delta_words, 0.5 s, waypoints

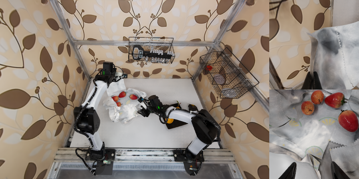R 47 796 430, -67 65 35, 52 9 85, 57. L -162 603 649, 4 55 84, -9 84 -54, 2. Camera 890, 0 78 62, 100 0 0

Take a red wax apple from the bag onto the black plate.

R left 130 down 35 away 56 tipaway 8 ccw 9 tipleft 7 open 29 L right 0 close 2
